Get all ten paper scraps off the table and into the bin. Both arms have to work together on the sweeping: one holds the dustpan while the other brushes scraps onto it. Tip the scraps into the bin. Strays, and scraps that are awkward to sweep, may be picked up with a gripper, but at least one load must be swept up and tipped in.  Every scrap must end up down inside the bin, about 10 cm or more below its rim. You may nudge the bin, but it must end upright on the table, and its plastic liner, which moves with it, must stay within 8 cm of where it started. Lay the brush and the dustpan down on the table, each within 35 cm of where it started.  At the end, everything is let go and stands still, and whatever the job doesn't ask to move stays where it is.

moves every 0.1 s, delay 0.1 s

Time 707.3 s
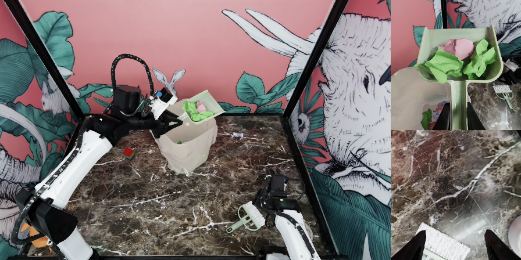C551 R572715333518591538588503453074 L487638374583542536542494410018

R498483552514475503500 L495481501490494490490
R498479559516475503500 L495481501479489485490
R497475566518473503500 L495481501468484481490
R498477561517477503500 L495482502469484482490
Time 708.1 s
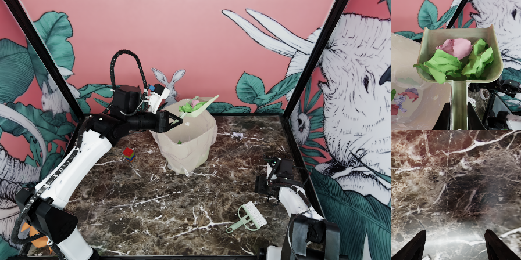C551 R573717355498589545599507490074 L487638374584542535555437445018

R491477563517477502500 L495481502462481479490
R490478560516478503500 L495481502465482480490
R488478562515478503500 L495481502464481479490
R486478562515477503500 L495481502463481479490
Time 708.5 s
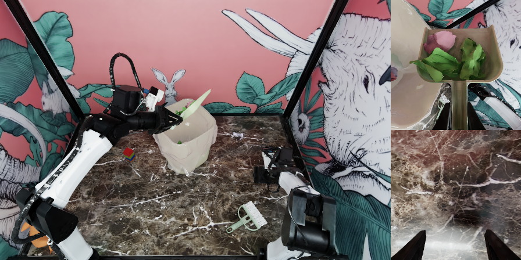C551 R573717367491588547600508505074 L487638374584542535550416479018

R485479560514477503500 L495481502464481479490
R482480559514476503500 L495481502463481479490
R479481556513476503500 L495481502464481479490
R478482553512477504500 L495481502466482480490
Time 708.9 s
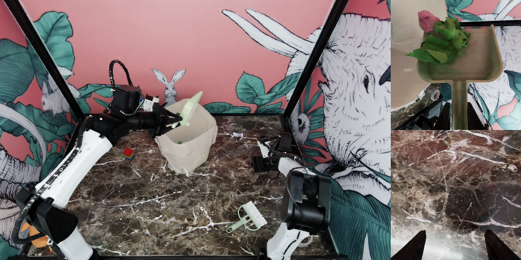C551 R572717382483585549597507522074 L487638374584542535536409522018

R481483539510482504500 L495481502475486484490
R482483533509484504500 L495481502479488486490
R482483529509485504500 L495481502482489487490
R482483531509485505500 L495481502484490488490
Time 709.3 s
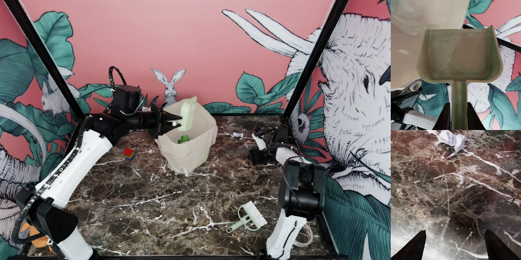C551 R570717391477584549593505536074 L487638374584542535519417553018

R483484528508487505500 L495482502487491489490
R485484524508488505500 L495482502490492490490
R485484521508489505500 L495482502492494491490
R485483521508490505500 L495482502494494492490
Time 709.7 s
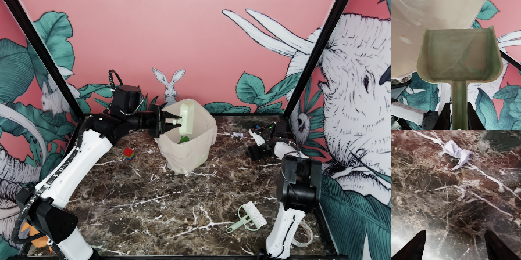C551 R568717397473584548590504543074 L487638374584542535509426567018

R485484521507490506500 L495482502495495493490
R485483521508491506500 L495482502495495493490
R486484519507491506500 L494482502497495493490
R487484515507492506500 L494482502499496494490
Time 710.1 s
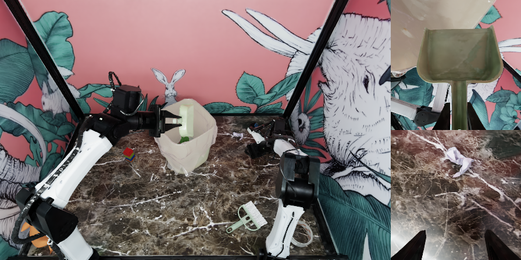C551 R567717400471583547588504547074 L487638374584542535502434575018

R487484514507493506500 L495482502501498495490
R488484513507494506500 L495482502503498496490
R488483513507494505500 L495482502504499497490
R488483513507495505500 L495482502504499497490
